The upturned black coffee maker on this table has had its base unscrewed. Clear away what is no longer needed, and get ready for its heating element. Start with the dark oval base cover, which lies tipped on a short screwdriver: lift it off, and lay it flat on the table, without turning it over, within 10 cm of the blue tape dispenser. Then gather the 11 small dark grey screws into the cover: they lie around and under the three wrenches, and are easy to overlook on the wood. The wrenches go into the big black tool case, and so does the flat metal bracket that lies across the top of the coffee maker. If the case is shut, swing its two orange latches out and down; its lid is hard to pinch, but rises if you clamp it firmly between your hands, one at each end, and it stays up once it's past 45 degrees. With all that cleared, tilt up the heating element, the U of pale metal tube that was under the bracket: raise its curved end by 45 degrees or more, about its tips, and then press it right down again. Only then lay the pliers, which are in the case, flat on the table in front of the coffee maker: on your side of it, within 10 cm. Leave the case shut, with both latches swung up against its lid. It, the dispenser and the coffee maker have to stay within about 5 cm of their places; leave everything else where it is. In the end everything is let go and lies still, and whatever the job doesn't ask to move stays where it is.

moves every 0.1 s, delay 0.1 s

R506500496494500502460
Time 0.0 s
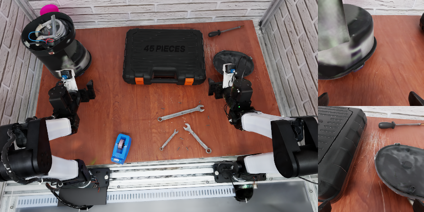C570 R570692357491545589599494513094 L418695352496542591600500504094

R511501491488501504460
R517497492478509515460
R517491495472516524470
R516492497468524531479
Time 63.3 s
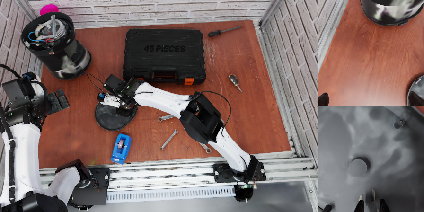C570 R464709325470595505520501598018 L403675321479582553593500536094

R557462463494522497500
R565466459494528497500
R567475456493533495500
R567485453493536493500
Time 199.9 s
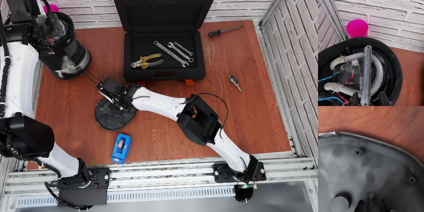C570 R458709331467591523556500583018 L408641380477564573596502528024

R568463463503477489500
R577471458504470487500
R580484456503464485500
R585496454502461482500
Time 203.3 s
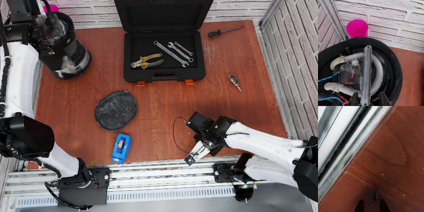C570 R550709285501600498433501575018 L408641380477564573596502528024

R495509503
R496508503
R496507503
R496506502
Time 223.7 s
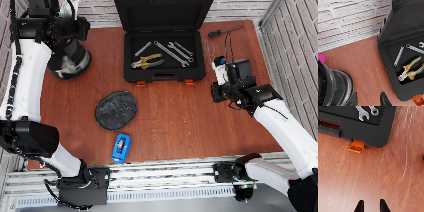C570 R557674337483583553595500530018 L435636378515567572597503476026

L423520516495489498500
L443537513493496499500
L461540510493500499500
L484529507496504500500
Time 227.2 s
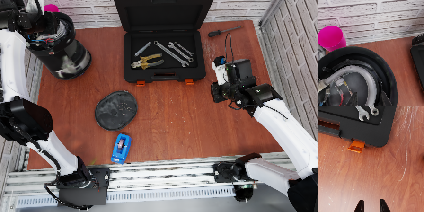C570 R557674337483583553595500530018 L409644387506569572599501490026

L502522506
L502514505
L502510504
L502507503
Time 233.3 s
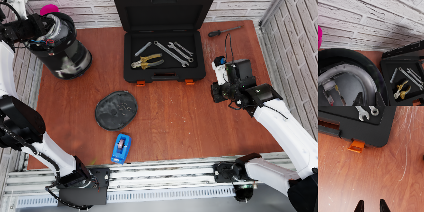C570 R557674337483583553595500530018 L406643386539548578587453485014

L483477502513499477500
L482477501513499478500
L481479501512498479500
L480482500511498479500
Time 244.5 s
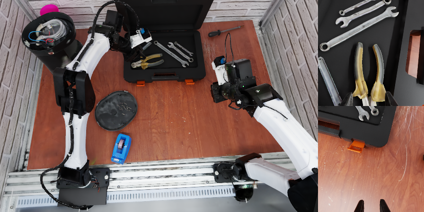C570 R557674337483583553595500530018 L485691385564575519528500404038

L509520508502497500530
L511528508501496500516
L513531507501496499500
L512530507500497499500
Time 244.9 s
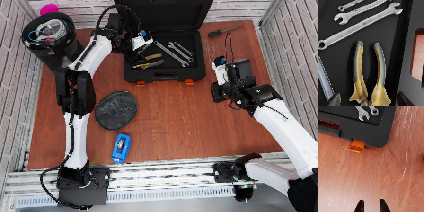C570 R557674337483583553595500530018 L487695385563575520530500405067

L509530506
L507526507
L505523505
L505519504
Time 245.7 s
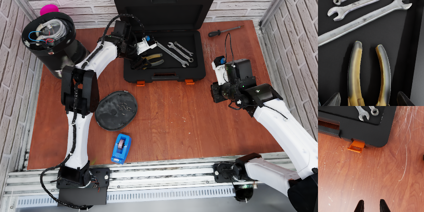C570 R557674337483583553595500530018 L490703386563575521532500405067

L502514502
L502511502
L502508502
L503507502
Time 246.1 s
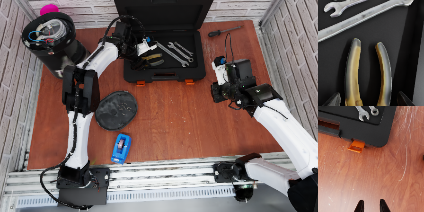C570 R557674337483583553595500530018 L490705386563575521532499405067

L502507503
L502505502
L501502501
hold
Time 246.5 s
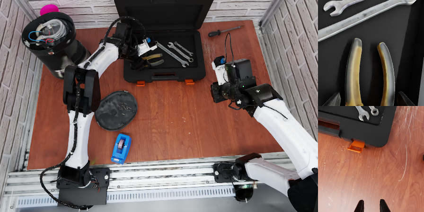C570 R557674337483583553595500530018 L491707387563575521532499405067

hold
hold
L500501499499500500460
L500501499499500500460
L500501499500500501460
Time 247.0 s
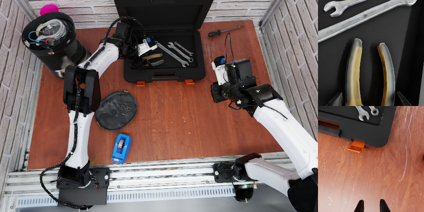C570 R557674337483583553595500530018 L491707387563575521533499405061

L500501499500500501460
L500501499500500501460
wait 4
L500483502502500500490
L501465505505500499490
L499440502508500498490
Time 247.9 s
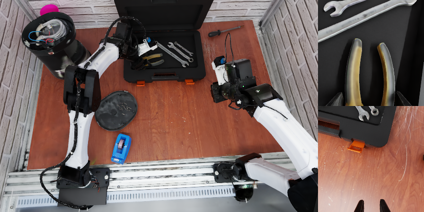C570 R557674337483583553595500530018 L491707387562575521533499405060

L497416501511500495490
L484403488513500494460
L472397473514499494460
L453424455509498495478
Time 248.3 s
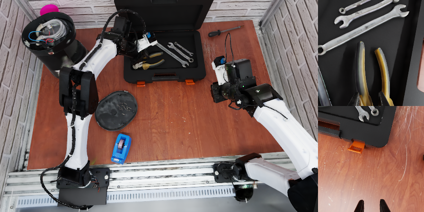C570 R557674337483583553595500530018 L490693384561575525533504406019

L436453453507496496485
L426480454505494496500
L424493455505494497500
L427494456506495497500
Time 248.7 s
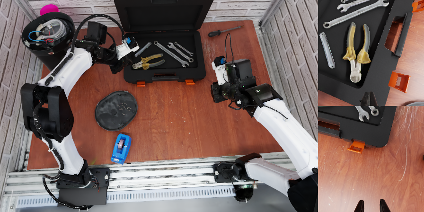C570 R557674337483583553595500530018 L470684366559576529540503409000

L430489457508496496500
L427487466509496496500
L423489473509496497500
L419493483508497498500
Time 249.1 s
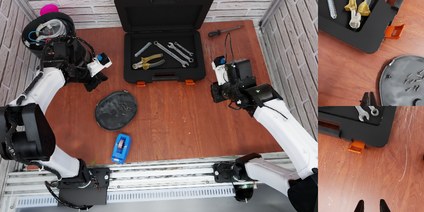C570 R557674337483583553595500530018 L444687352554577534550503414000

L419497486506498498500
L426501491506500499500
L433505498507501499500
L453512504507503499500
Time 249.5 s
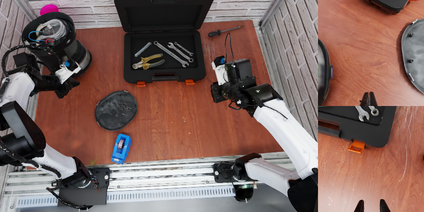C570 R557674337483583553595500530018 L415690348549577541558506419000

L468517508508504498500
L486522507505504496500
L495524506503503495500
L498519505503502495500
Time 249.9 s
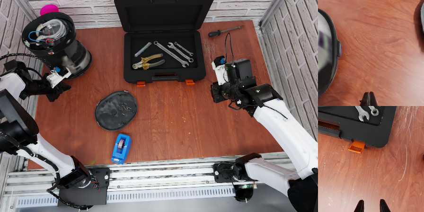C570 R557674337483583553595500530018 L405700348549578539557505418000

L498515504503501494500
L499510503503500495500
L500508502503500494500
L499504502503499495500
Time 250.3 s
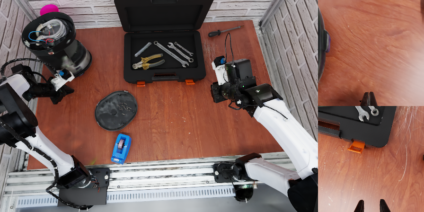C570 R557674337483583553595500530018 L405709348552578535556501417000

L500502501503499495500
L500500501503499495500
L500499500503499495500
L501498500503499495500
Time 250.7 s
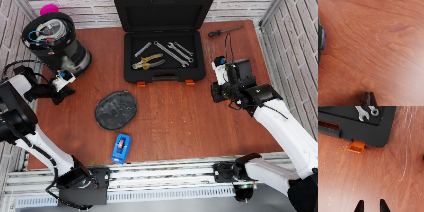C570 R557674337483583553595500530018 L405712348552578535555500417000

L501495500503499495500
L501494500503499495500
L501493500503499495500
L501493500503499495500
L501493500503499495500
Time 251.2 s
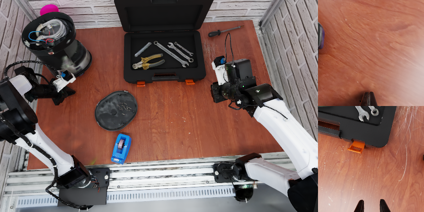C570 R557674337483583553595500530018 L405712348552578534555499417000

L500494499503499496500
L501495499502500497500
L502497499
L502497499
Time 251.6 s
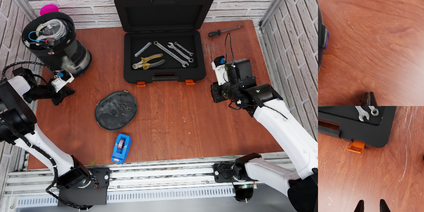C570 R557674337483583553595500530018 L404711348555575537556499417000

L501498499
hold
hold
hold
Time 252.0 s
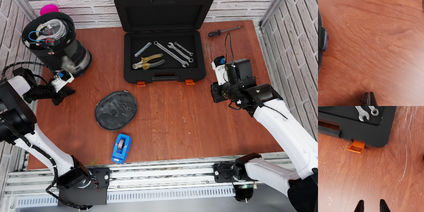C570 R557674337483583553595500530018 L405711348556575537556499417000

hold
hold
hold
L503486497500500500540
L506473493499500500540
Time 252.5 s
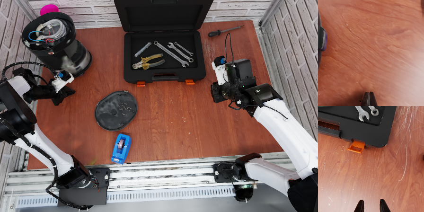C570 R557674337483583553595500530018 L405711348556575536556499417007

L523455490500501501540
L539443489502502502527
L563453486502503503520
L578469484500504502507
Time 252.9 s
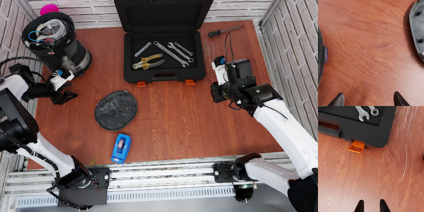C570 R557674337483583553595500530018 L412698345556574537554502416062

L584485489497504502500
L580492500496502502500
L570493527497501503500
L562492548497500503500
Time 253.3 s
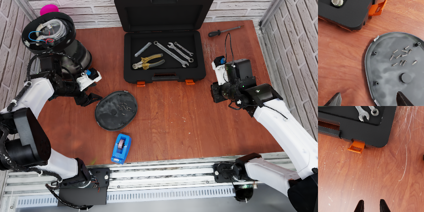C570 R557674337483583553595500530018 L442692340560575527542498409065

L555492567498499503500
L551494577498499503500
L552497575498499503500
L553499572498500503500
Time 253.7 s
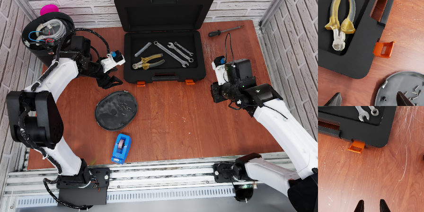C570 R557674337483583553595500530018 L462688359562576521536497407065

L556509564499500503500
L558520557500499503500
L547528538498497503500
L537531525498496503500
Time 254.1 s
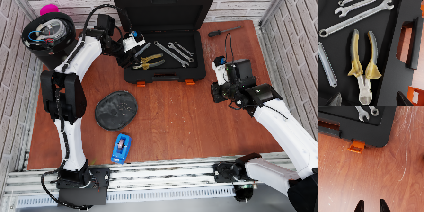C570 R557674337483583553595500530018 L481690380563575519532498405065

L518521514498495503500
L507510513501495502500
L500502514503495502500
L500501514503496502500
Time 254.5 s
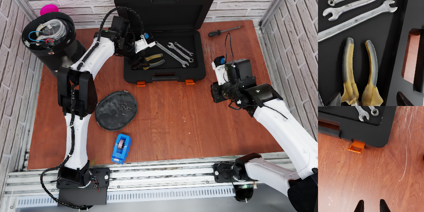C570 R557674337483583553595500530018 L488696381562577516532494405065

L500500513504497502500
L500501513504497501500
L500504510503497501500
L500505507
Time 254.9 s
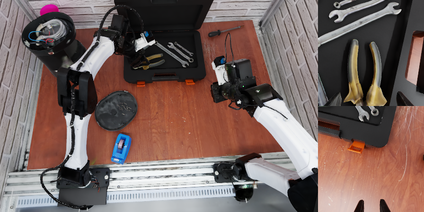C570 R557674337483583553595500530018 L488695383561577519534496406065

L501504504
L501503502
hold
hold
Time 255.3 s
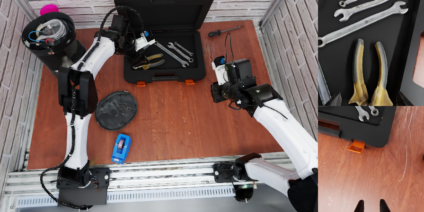C570 R557674337483583553595500530018 L488696385560577521536498407065

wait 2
L504507501
L507514504502500500500
L508521504
L509524501
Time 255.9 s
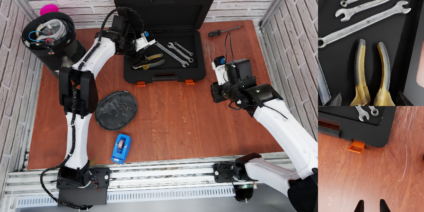C570 R557674337483583553595500530018 L489698386560577522536499407065

L508524498499500500500
L506521498
L504517499
L503515498
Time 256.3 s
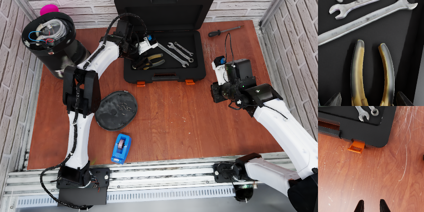C570 R557674337483583553595500530018 L491704387560577522536499407065

L502513497
L503512497
L502513496
L501513496497500501500
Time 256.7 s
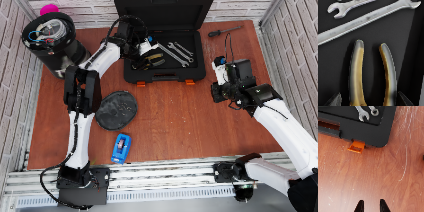C570 R557674337483583553595500530018 L492706387561576523536500407065

L500512496
L500510496
L499506497
L499506497
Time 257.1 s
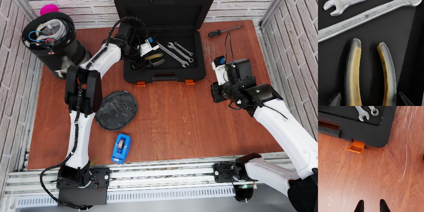C570 R557674337483583553595500530018 L492707387561576522536498407065

L499506497
L499506497
L499505497
L499505498
L499505498
L499505498
L499505498
L499504498
L499504498
L499504498
L499504498
L499504498
L499504498
L499504498
L504492503502500499500
L509480507505501497500
L513477510506501496500
L517474512507501496500
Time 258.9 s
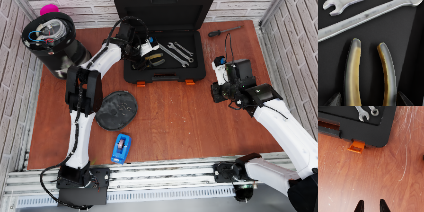C570 R557674337483583553595500530018 L493708387560577522536498407065

L517475511506501496500
L516477510505500496500
L511482507504500496500
L506486506503499497500
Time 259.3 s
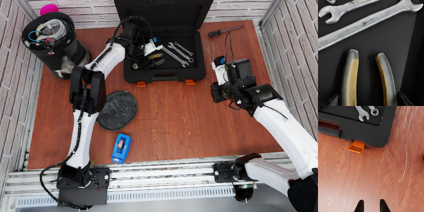C570 R557674337483583553595500530018 L496708388560577521535499406065

L504488505502499498500
L503490504
L503492503501500498500
L502495501500500499500
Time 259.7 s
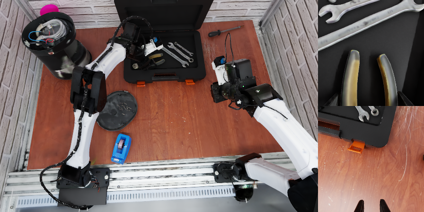C570 R557674337483583553595500530018 L496709388559577522536499407065

L502497500
L501498498499500499500
L501498498
L501498498
L501498498
L501498498
L501497498
L501498498
L501498498
L501498498
L501497498499500499460
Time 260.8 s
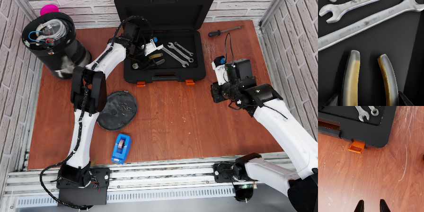C570 R557674337483583553595500530018 L496709388559577522536499407065

L501498498499500499460
L501498498499500499460
L501498498499500499460
L501498498499500499460
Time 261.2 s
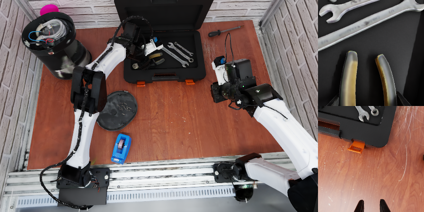C570 R557674337483583553595500530018 L496709389559578522536499407060

L501498498
L501498498
L503491501501500498490
L505484503503501497490
L507475506505501495490
L509466509508502493490
L511459511509502492490
L512452513511502491490
L513449515513503491490
L513445516514503491490
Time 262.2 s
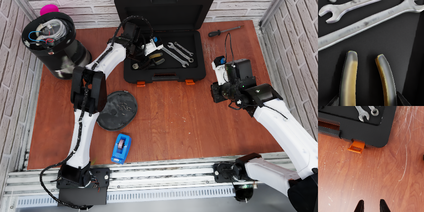C570 R557674337483583553595500530018 L497709388560577522536498407060

L513446516514503491490
L512446516514503491490
L512446517514503491490
L512446517514502491490
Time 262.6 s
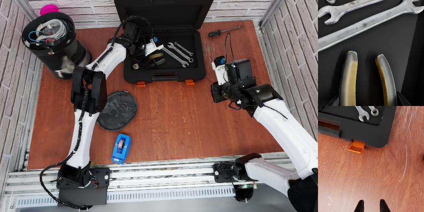C570 R557674337483583553595500530018 L497709388560577521536497407060

L511446517514502491490
L511446517515502492490
L510448517514502492490
L508453515513502494490
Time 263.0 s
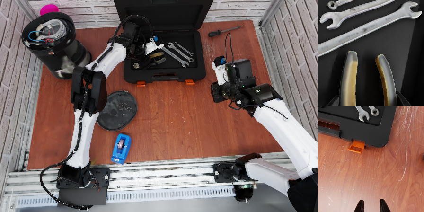C570 R557674337483583553595500530018 L498706389562575522535499406060

L506464511510501495490
L502483505505501498490
L500503500
L498515498497500502490
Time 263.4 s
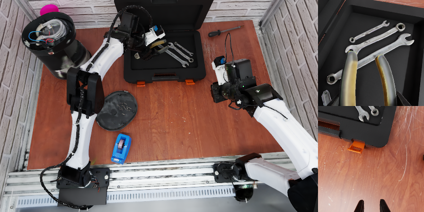C570 R557674337483583553595500530018 L501692393567567531534508406060

L497517497497500502490
L497517497497500502490
L498516497497500502490
L498516497497500502490
L498516497497500502490
L498515497497500502490
L498514498497499502490
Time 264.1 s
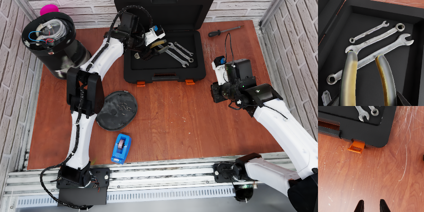C570 R557674337483583553595500530018 L501692393567567530534508406060

L498510499
L499505500
L499500501
L499498501
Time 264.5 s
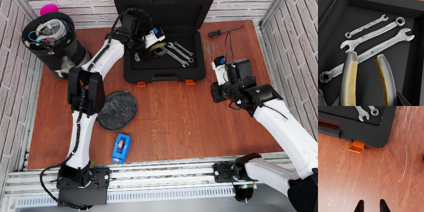C570 R557674337483583553595500530018 L500696392567569529534506406060

L499498501
L500498501
L500498501
L500498501
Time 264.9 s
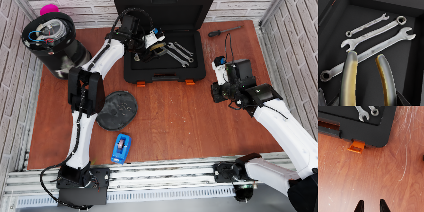C570 R557674337483583553595500530018 L500696392566569529534506406060

L497492495
L493487491501500499490
L483479479
L477459472504500498490
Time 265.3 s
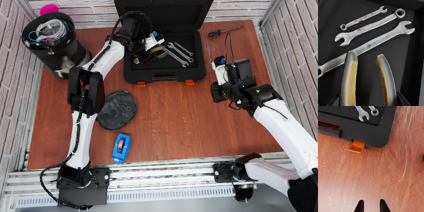C570 R557674337483583553595500530018 L499701389565572525534502406060

L465440466507498497490
L454435460507497497490
L447443455505496498490
L444453453504495498490
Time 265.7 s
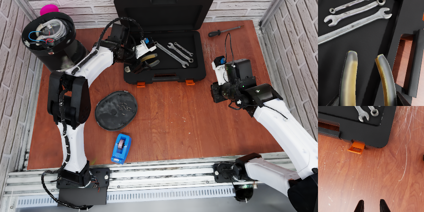C570 R557674337483583553595500530018 L488692374563574525537500407060

L445460449502496499490
L447465444499496499490
L448465443499496498490
L449466441498496498490
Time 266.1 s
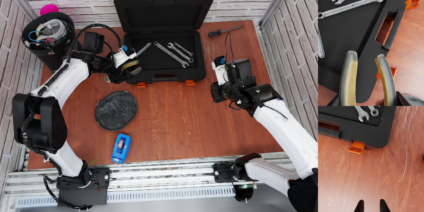C570 R557674337483583553595500530018 L469682358559575530545500411060

L443477450499496498490
L439489461499497498490
L435510480499497498490
L435525493499498499490
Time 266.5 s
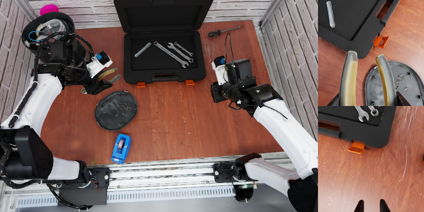C570 R557674337483583553595500530018 L449676345555576536554500416060

L437533501499499499490
L439538504499500498490
L443538506500501498490
L445533510502501499490
